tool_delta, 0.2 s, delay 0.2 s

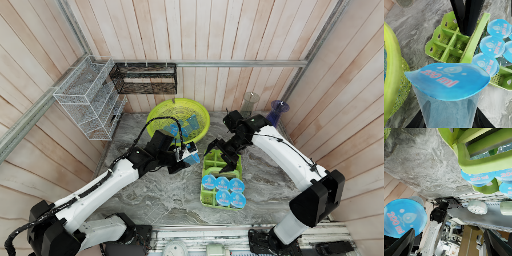R 89 579 293, -59 78 -20, 67 33 -67, 86. L -27 606 314, 61 73 30, 33 12 -94, 45. Camera 799, 0 77 64, 100 0 0

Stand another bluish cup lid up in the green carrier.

R493460484510483536505 L513497494504508501455
